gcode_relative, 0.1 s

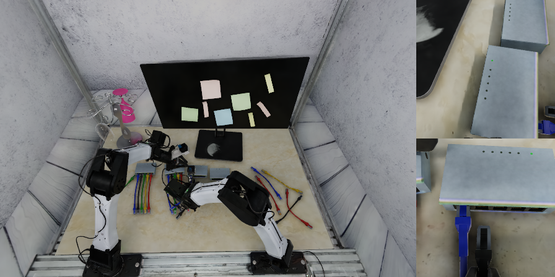R 320 22 19, 70 -5 -71, -5 -100 3, 6. L 427 64 55, 8 -78 -62, -99 -12 2, 12. Camera -146 -47 877, 67 -1 -74, -1 -100 -1

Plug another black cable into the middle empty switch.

T1 G91 G1 X0.2 Y0.4 Z-0.1 A0.1 B0.0 C0.1 S0.0
T2 G91 G1 X0.0 Y0.0 Z0.0 A0.0 B0.0 C0.0 S11.4
